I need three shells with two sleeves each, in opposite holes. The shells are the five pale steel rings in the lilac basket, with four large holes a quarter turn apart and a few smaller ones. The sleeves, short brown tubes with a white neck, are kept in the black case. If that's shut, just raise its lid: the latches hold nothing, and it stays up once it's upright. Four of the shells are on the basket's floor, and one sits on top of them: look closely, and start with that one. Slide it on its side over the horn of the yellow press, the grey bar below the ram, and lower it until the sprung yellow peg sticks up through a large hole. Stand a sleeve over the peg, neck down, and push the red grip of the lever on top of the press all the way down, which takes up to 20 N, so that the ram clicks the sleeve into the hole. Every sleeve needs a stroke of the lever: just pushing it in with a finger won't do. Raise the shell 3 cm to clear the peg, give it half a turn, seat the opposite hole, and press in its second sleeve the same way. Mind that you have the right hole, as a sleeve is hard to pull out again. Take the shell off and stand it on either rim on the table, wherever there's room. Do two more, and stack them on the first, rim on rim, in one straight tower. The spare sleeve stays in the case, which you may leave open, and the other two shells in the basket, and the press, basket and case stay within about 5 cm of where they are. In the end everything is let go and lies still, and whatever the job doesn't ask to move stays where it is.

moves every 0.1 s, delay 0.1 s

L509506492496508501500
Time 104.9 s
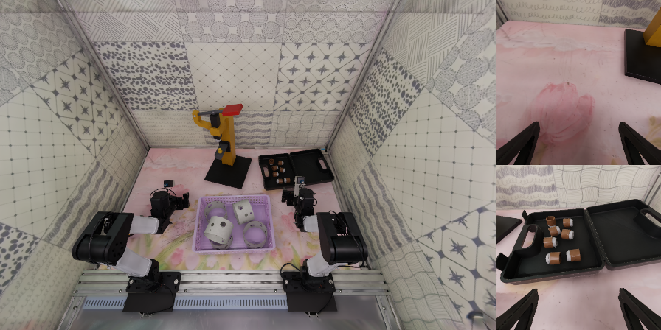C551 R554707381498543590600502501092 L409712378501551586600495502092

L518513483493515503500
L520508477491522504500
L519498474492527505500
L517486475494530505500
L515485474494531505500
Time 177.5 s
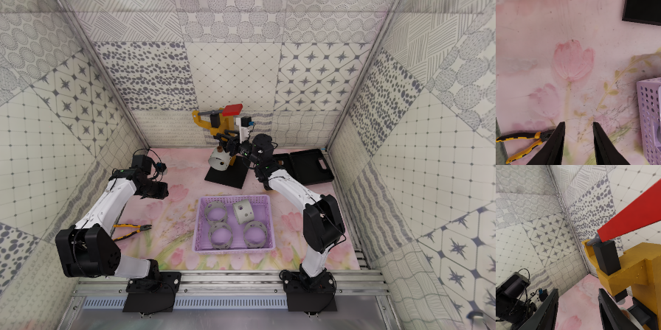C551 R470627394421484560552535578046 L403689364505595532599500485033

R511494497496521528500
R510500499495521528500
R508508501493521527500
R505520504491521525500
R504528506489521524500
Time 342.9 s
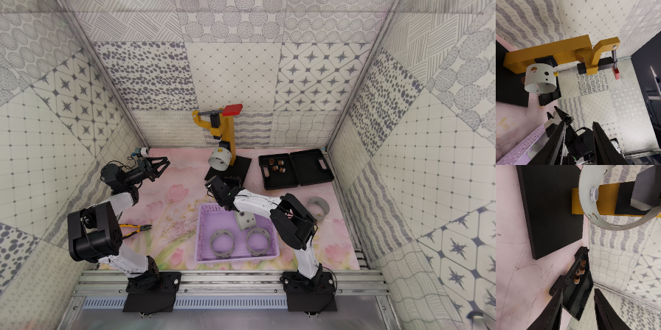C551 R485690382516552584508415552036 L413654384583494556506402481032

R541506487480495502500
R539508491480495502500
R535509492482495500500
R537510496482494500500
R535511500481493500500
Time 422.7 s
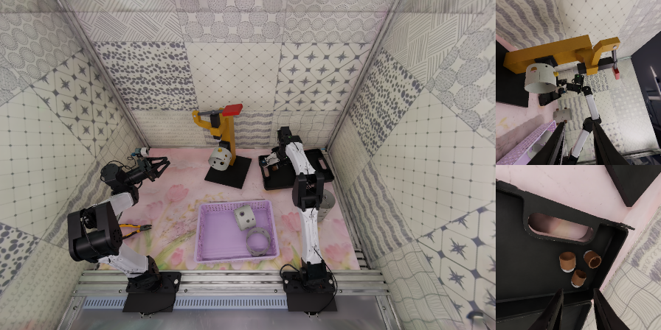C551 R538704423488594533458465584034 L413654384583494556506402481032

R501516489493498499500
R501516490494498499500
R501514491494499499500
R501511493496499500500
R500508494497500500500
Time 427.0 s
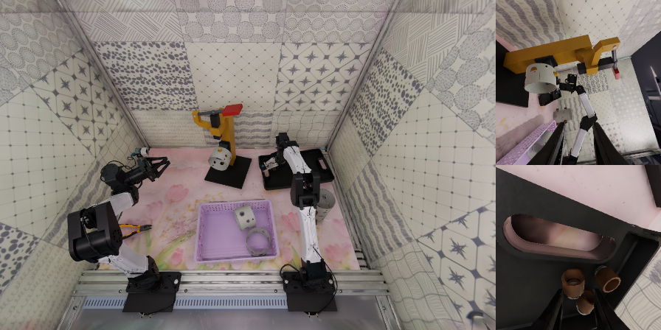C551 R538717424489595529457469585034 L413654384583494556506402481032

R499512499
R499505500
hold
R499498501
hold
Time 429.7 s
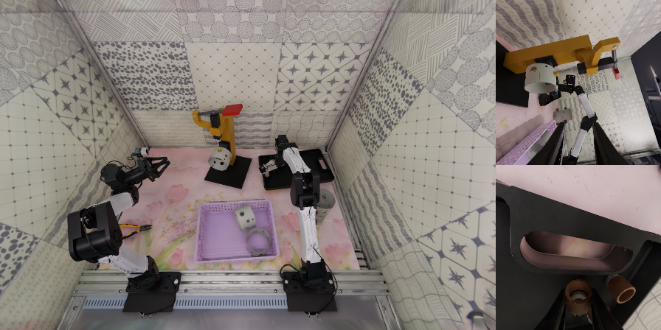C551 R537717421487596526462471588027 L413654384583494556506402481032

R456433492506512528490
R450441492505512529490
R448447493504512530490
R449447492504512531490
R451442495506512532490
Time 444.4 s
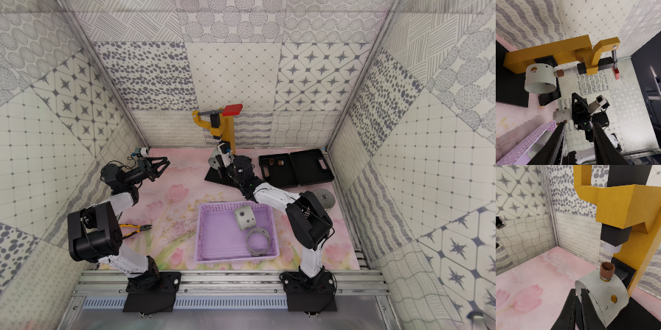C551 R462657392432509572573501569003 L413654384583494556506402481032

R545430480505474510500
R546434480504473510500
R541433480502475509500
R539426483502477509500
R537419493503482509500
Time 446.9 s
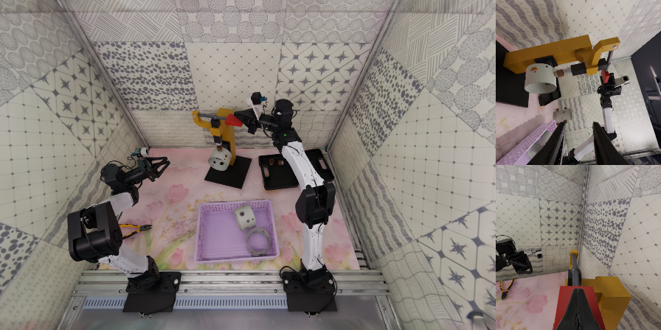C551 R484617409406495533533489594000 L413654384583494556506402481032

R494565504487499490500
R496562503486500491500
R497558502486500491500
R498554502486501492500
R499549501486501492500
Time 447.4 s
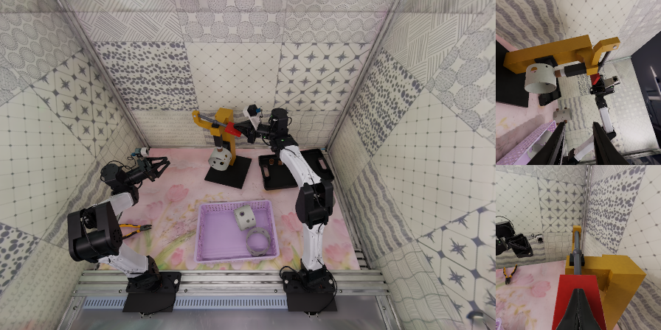C551 R482631410405503531530491595000 L413654384583494556506402481032

R499549501485501492500
R499547501485501493500
R498546500485501494500
R498549501485501494500
R498552501484500494500
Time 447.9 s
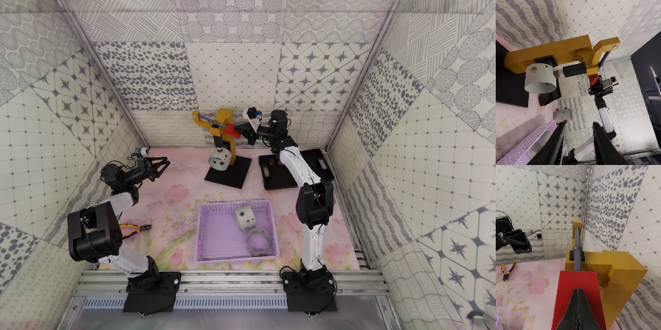C551 R483633410405505532531489594000 L413654384583494556506402481032

R497555501483500494500
R497558501483500494500
R497558501482500494500
R497558502480500493500
R497558502479500493500
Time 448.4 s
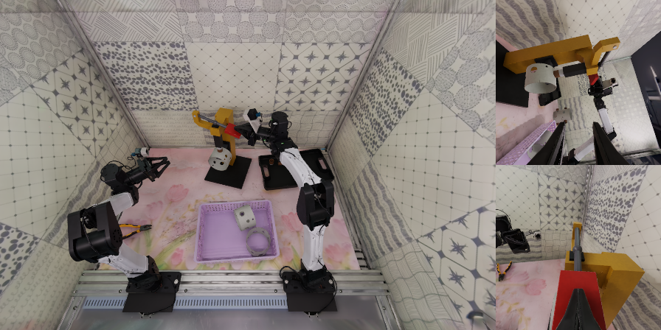C551 R483633409405503532532485594000 L413654384583494556506402481032

R497558502479499493500
R497558502479499493500
R497558502479499493500
R497558502479500493500
R497558502479500493500
R497559502479500493500
R497559499472500491500
R498559496466499489500
R498534496468499492500
R498508497474500496500
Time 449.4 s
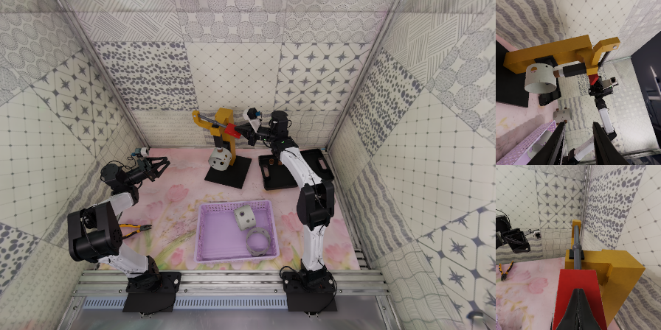C551 R483634409406507533532491594000 L413654384583494556506402481032

R498482498485500504500
R499458499496501511500
R502439497501503516500
R505421496505506520500
R506420486506509513500
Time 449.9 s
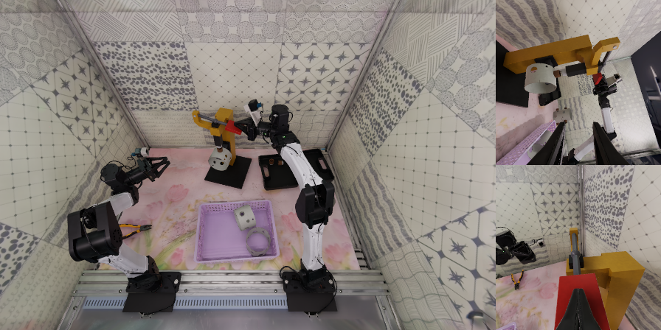C551 R483624410406503534534505594000 L413654384583494556506402481032

R507423476506510505500
R502433461506510502500
R499441449505510501500
R499456453504508501500
R498465462502510508540
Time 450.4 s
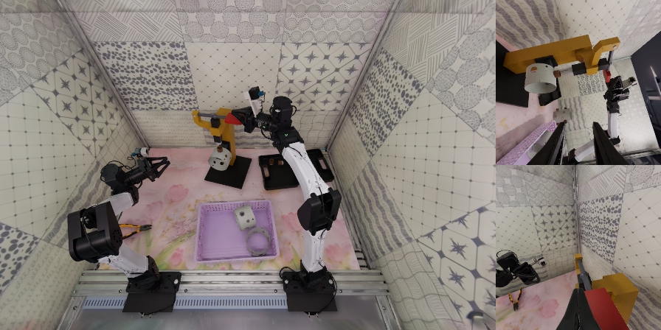C551 R481607401409497542542504591000 L413654384583494556506402481032

R499472475501513515540
R498491486496516520532
R499494491495517524507
R504494496495518526500
R507490498496519528500
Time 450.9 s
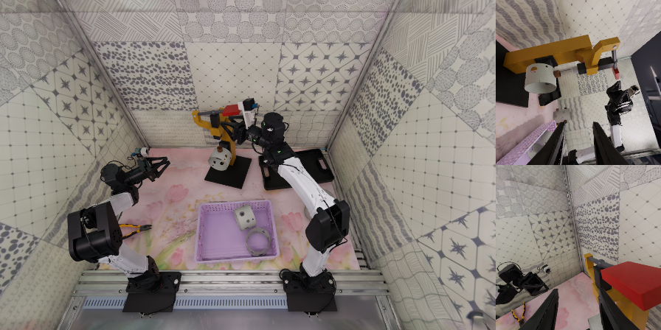C551 R475614393417492556554520582046 L413654384583494556506402481032

R509486498497520529500
R509485496497520530500
R509486496497520530500
R511487496497520530500
R511491498497520530500
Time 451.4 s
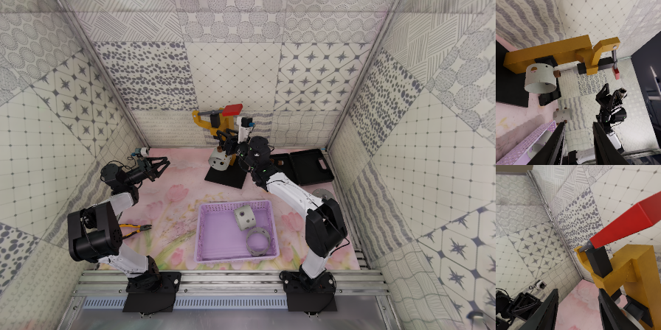C551 R471624394433483572562541567046 L413654384583494556506402481032

R510498500496519530500
R507508503494519529500
R504519505492519527500
R503525505491518526500
R503526504491518526500
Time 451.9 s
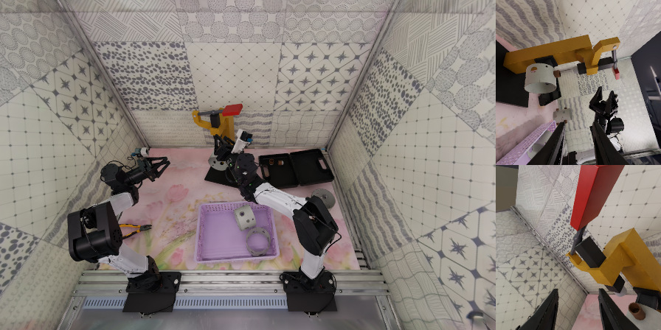C551 R468633393457475587559566547046 L413654384583494556506402481032

R504526503491519526500
R503528503491519526500
R501529502491518526500
R500528503492518526500
R504510503496514522500
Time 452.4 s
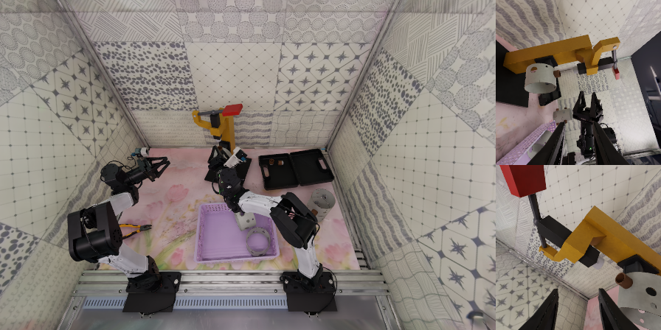C551 R464649394479482596551582527046 L413654384583494556506402481032

R504510502496514521500
R502513502495515522500
R500510502496512518500
R496521501494512517500
R496528501493513517500
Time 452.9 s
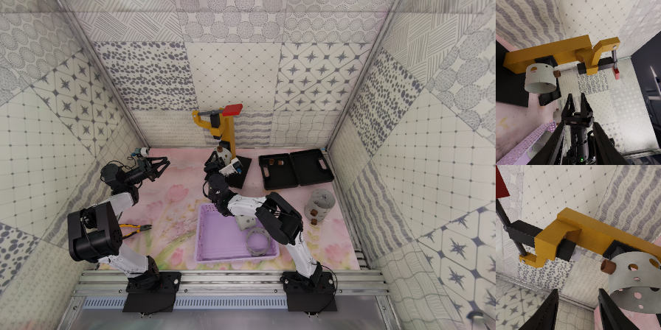C551 R462658394498487599536592513046 L413654384583494556506402481032

R496522502494511514500
R495525501493510512500
R497524501493510511500
R497521502493510511500
R497520501494508509500
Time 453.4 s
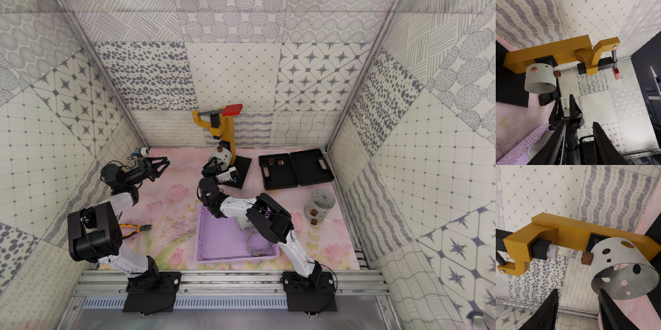C551 R460668395512495599521598503046 L413654384583494556506402481032

R496516503495506507500
R495511506497505505500
R494506508499504505500
R494504507500504504500
R495503507500504504500
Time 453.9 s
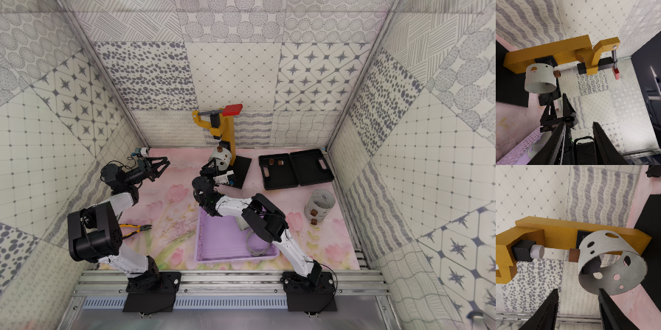C551 R458673396518499598513599498046 L413654384583494556506402481032

R495503507500503503500
R496502507500503503500
R498501505
R499500504
R501499503
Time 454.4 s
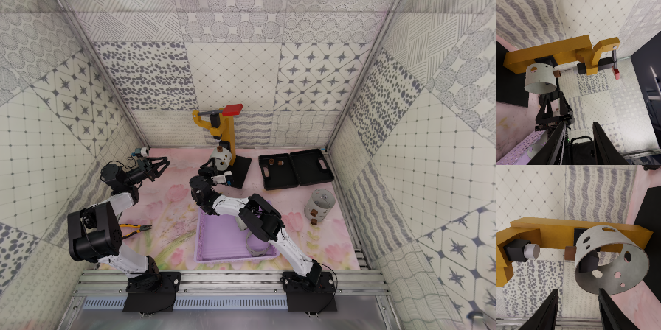C551 R456675398520500598508600499046 L413654384583494556506402481032

R500498503
R500498503
R500498503
R501499502
R502501502
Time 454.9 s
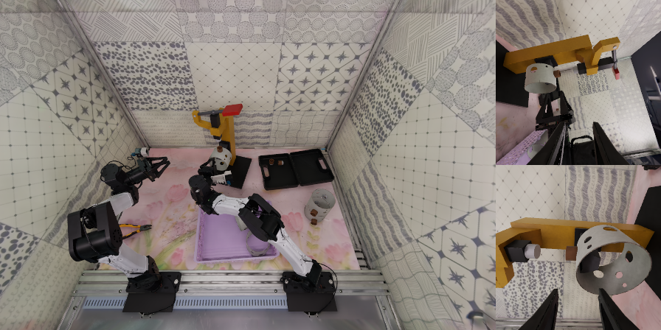C551 R456674398521500598508600499046 L413654384583494556506402481032

R501502501
hold
hold
hold
hold
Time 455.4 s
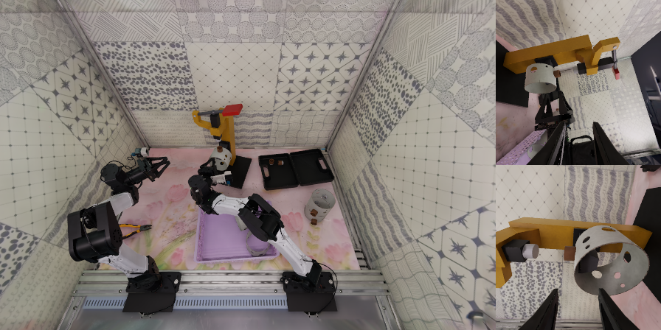C551 R456675398521500598509600498046 L413654384583494556506402481032

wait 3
R501498502
R502498504
R503498509501501502500
R505498512501502502500
R507499516502503502500
R508501517501503502500
R507502513
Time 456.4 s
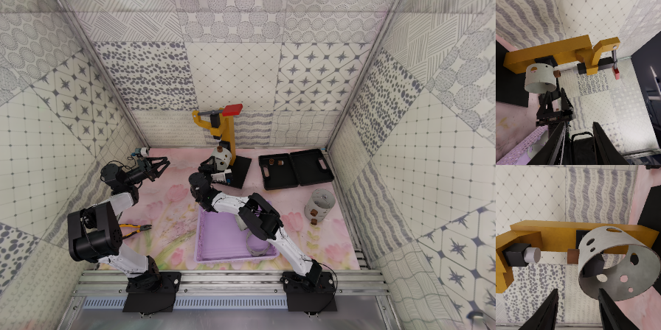C551 R456674401523499597506600500046 L413654384583494556506402481032

R505500511501502501500
R504500509
R504500510501502501500
R505501511
R506500511501502501500
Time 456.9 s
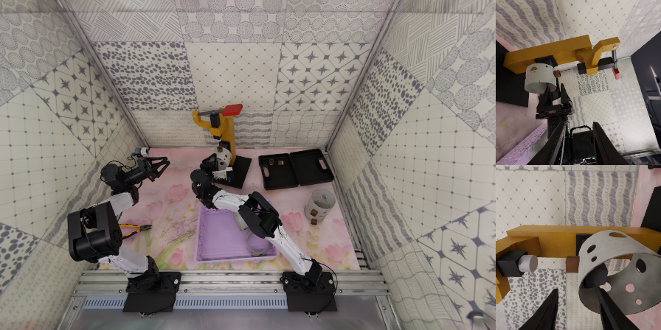C551 R458673405525498597504600501046 L413654384583494556506402481032

R506500510
R504501507
R502501504
R501502503
R501502502
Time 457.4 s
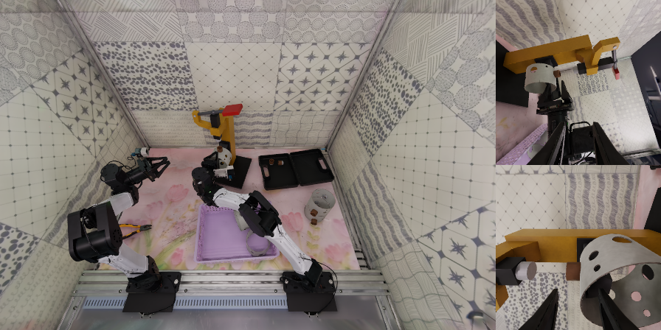C551 R459673407527498596502600502046 L413654384583494556506402481032

R501502502
R502501502
R502501502
hold
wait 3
R499501499500500499460
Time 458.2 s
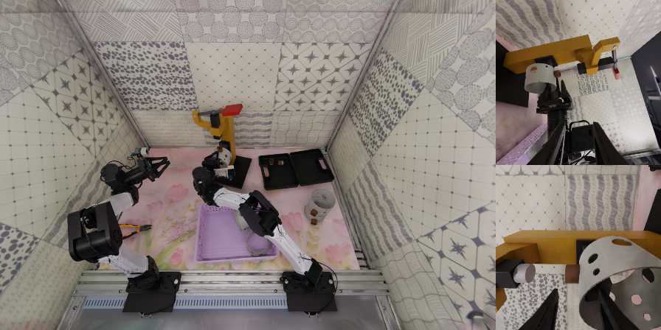C551 R460673408528498596503600502046 L413654384583494556506402481032

R499501499500500499460
R499501499500500500475
hold
hold
hold
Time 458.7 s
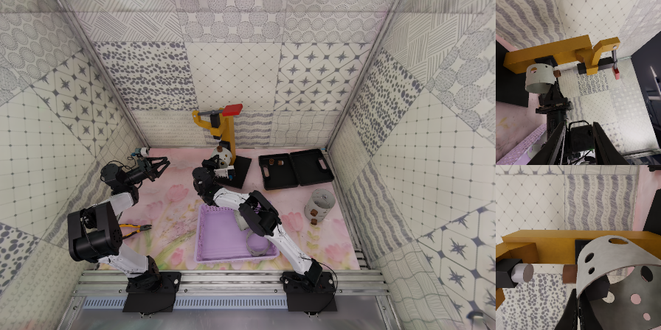C551 R460674408528498596503600501002 L413654384583494556506402481032

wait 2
R500497500499500498499
R500495500498500497499
R500477500499500498499
R500459500500500500499
R500460500
R501462499502499503499
R500467499503498504499
R500468499504498505499
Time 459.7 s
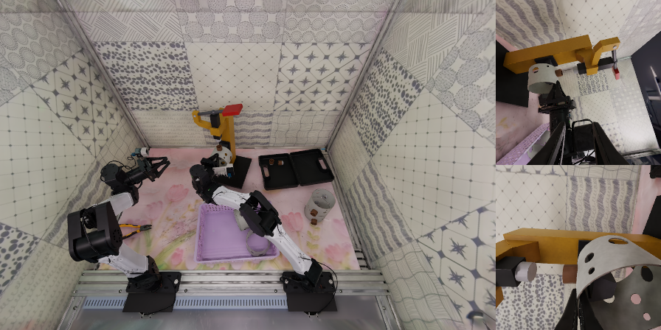C551 R459672408530500596508600498002 L413654384583494556506402481032

R501466499504498505499
R501466499505498506499
R501467499504498506499
R501470499504498505499
R501477499503499504499
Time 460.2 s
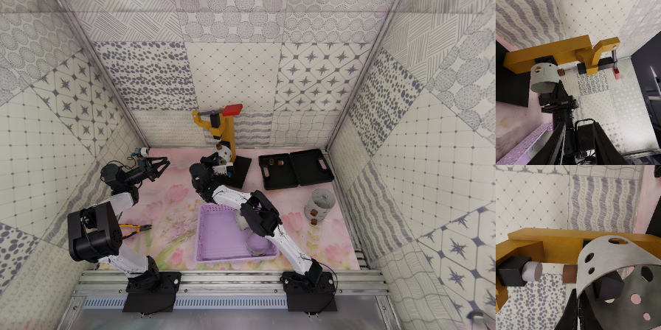C551 R459668408528499596507600499002 L413654384583494556506402481032

R502488499502500503499
R501498499
R501505500
R501506500
R501506500
R501506500
R501505500
R501506500
R501505500
R501505500
R500505500
R500505500
R500505500
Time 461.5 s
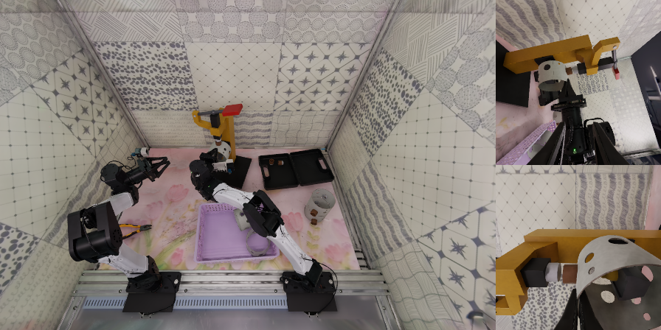C551 R459662408527498596503600502002 L413654384583494556506402481032

R499505500
R499505500
R499504500
R499503500
R498505501497500491499
R497506502495501483499
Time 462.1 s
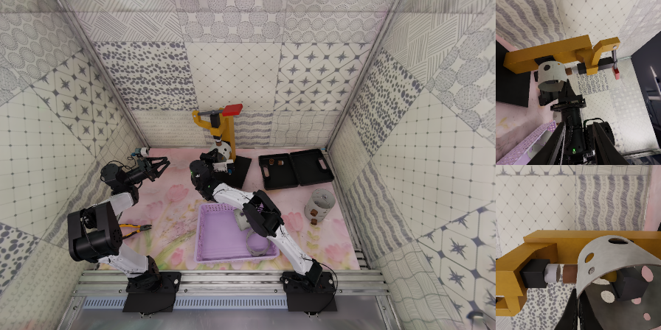C551 R460663408528498596503600501002 L413654384583494556506402481032

R493509503493501476499
R489512505491501472499
R486511505491500470499
R487509505490500469499
R488507504489500468499
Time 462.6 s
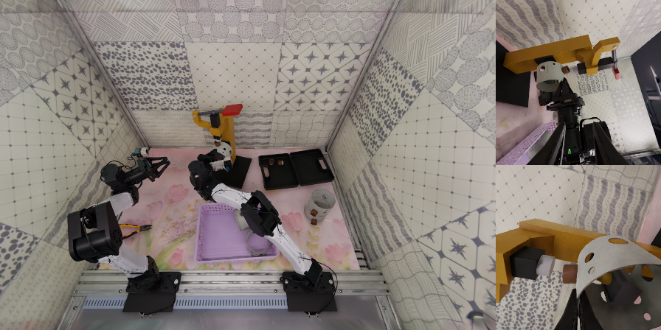C551 R458666410529498596530595493002 L413654384583494556506402481032

R488506504489500468499
R487508503489499467499
R486512502488499467499
R486514501488499466499
R485515501488498466499
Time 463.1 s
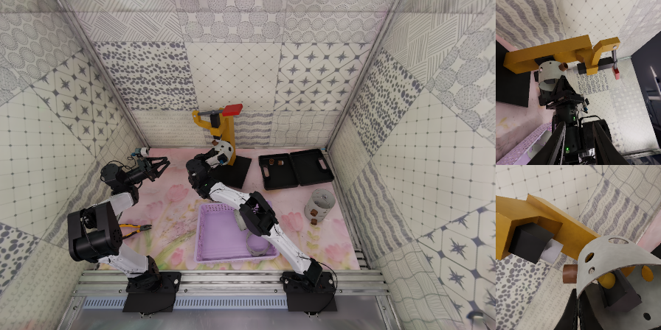C551 R455666411528498596555582485002 L413654384583494556506402481032

R485514499488498466499
R485514499488498467499
R486513498489498467499
R486514498489498467499
R487515498489498467499
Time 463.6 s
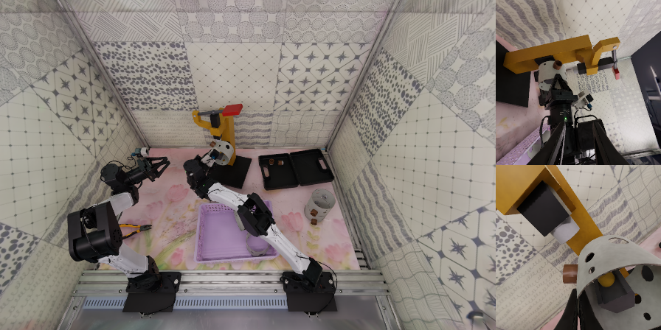C551 R453670412527500596579557478002 L413654384583494556506402481032

R488515499489498467499
R489515498489498468499
R489515498489497468499
R489514497489497468499
R490514497489497468499
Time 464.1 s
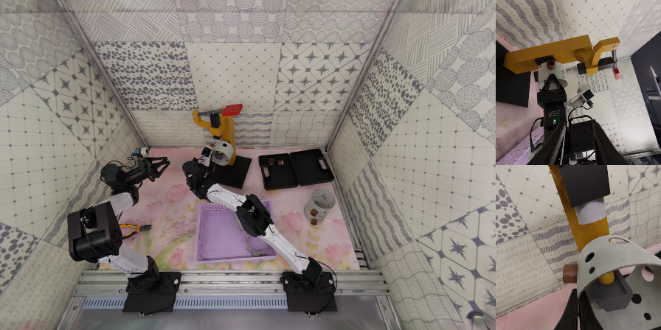C551 R451674413527501596593525474002 L413654384583494556506402481032

R490515497489497468499
R490515497489497468499
R491516496489497468499
R492516496489497468499
R493515495490496469499
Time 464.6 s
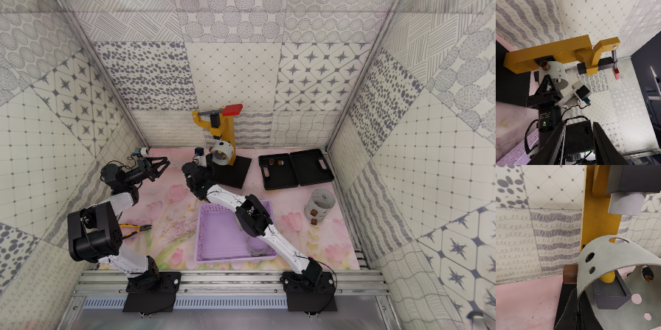C551 R451677412526504596596491474002 L413654384583494556506402481032

R494518495489496468499
R495519495489496468499
R497512495490497469499
R498508494490497470499
R499506494491497470499
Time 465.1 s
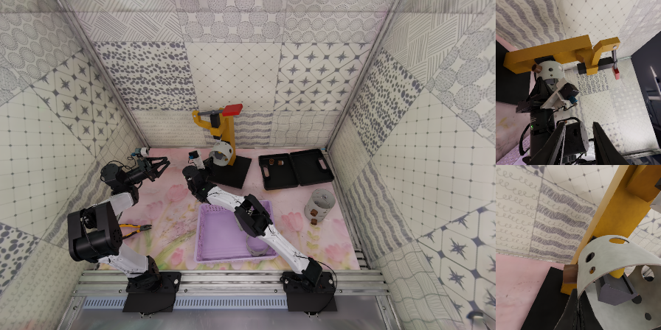C551 R451684412525507597587455481002 L413654384583494556506402481032

R501503494491497470499
R502498493491497471499
R503491494493497473499
R504483494494497475499
R505479494494496475499
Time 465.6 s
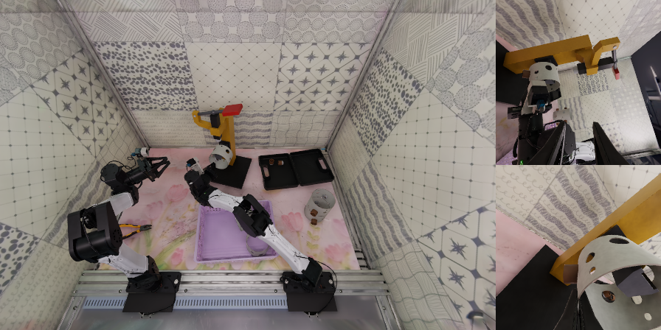C551 R453694410525511596564424492002 L413654384583494556506402481032

R505476494494496476499
R506476495494497476499
R507478496494497476499
R508481496494497475499
R509482495494497475499
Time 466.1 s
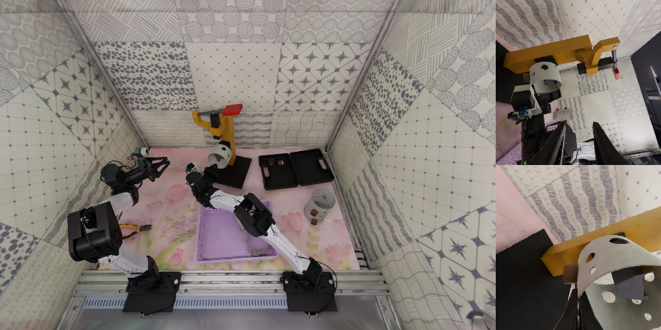C551 R456694408525513596536407503002 L413654384583494556506402481032

R506479497497498483499
R505477497498498487499
R506476498498498489499
R508476496498499488499
R508475497498499489499
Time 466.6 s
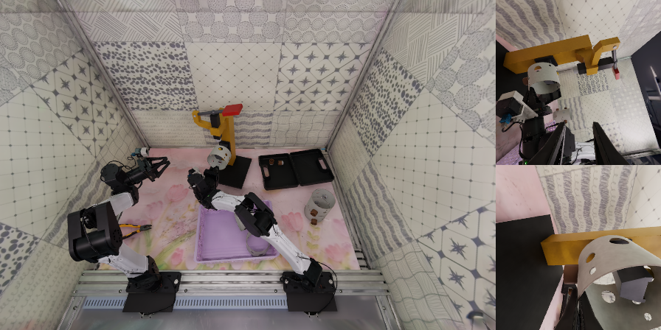C551 R458696406525515596512401512002 L413654384583494556506402481032

R507474498500500493499
R505472500501500497499
R503473501
R503473501503501502499
R503473501503501502499
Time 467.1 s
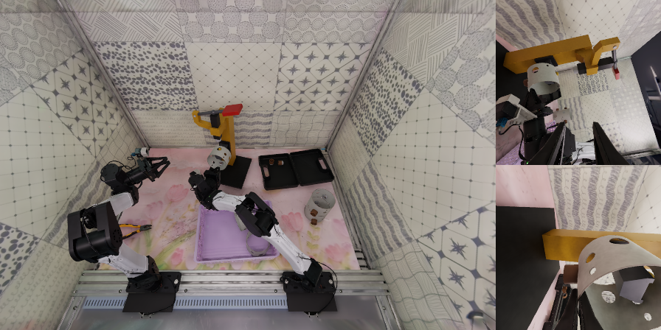C551 R459696405525516595501401516002 L413654384583494556506402481032

R503473501503500503499
R502475501503500503499
R502482500502501503499
R501493501
R501503501
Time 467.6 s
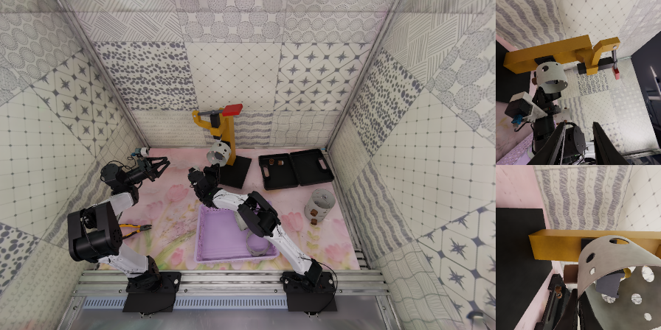C551 R460688405525514596503401514002 L413654384583494556506402481032

R500506501
R500506501
R500506501
R500506501
R500506501
R500507500
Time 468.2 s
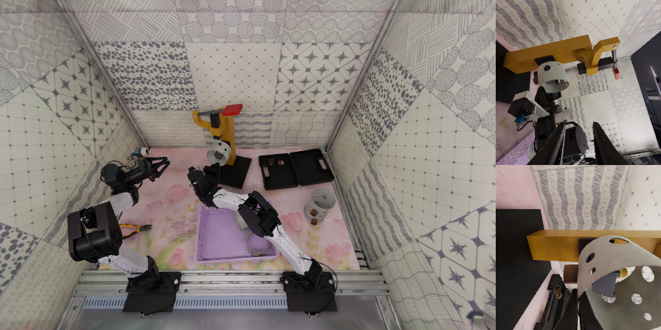C551 R460687406525514596505401513002 L413654384583494556506402481032

R500508500
R500509500
R500509500
R499508500
R500505500
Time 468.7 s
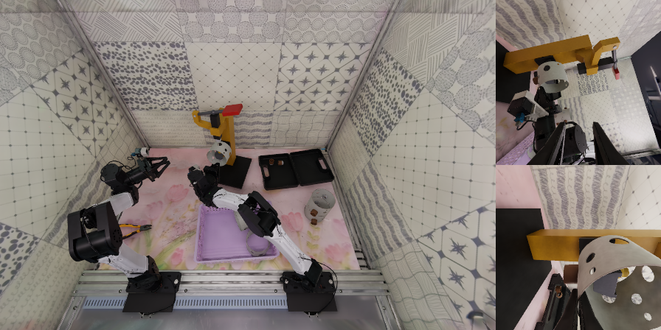C551 R460688406526514596504401513002 L413654384583494556506402481032

hold
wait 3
R499498500502499501499
R499498501503499502499
R499502501503499501499
R500508501
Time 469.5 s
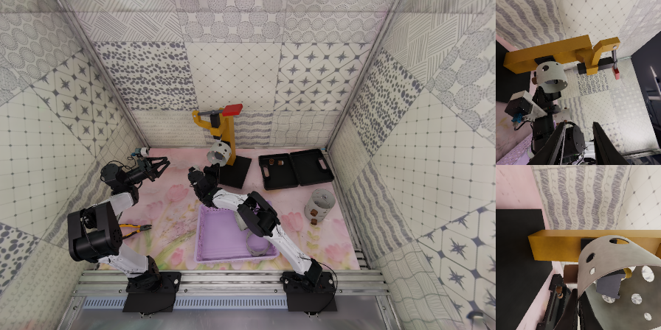C551 R460689406526513596505401512002 L413654384583494556506402481032

R501516500
R501522500
R501521500
R500520499
R500517499
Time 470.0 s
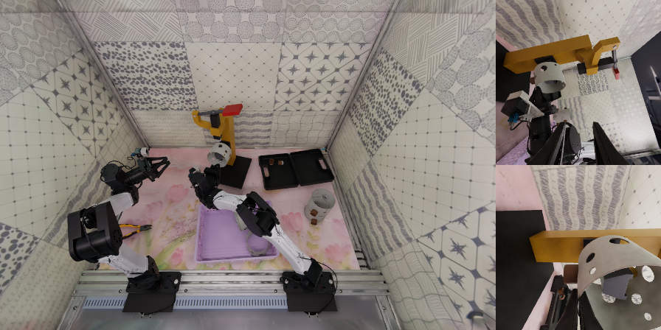C551 R460692406526512596506401511002 L413654384583494556506402481032

R500515499
R501517499499499498499
R501518499499499497499
R501518499498499497499
R501515499498499497499
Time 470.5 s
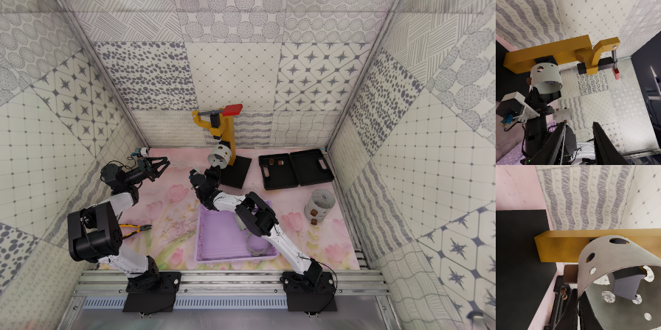C551 R460694406526512596506401511002 L413654384583494556506402481032

R501512499
R501510499
R500510499
R500510499
R500509499
R500507499
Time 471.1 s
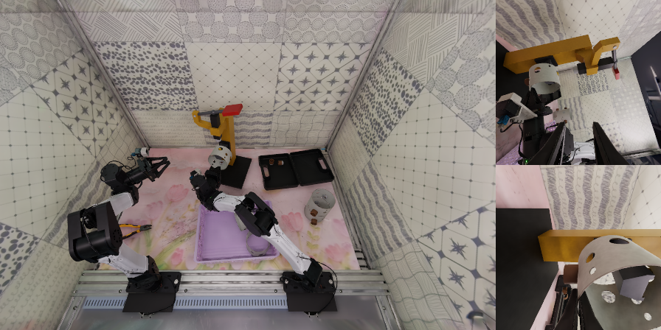C551 R460697406526512596504401512002 L413654384583494556506402481032

R499504500
hold
hold
hold
R499500500500500500540
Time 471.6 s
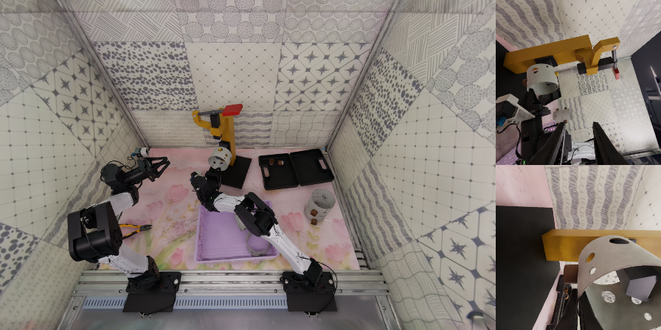C551 R460698406525513596503401512002 L413654384583494556506402481032

R499499500500500500540
R500500500500500500539
R500501500500500499514
R500502500499500499507
R500502500
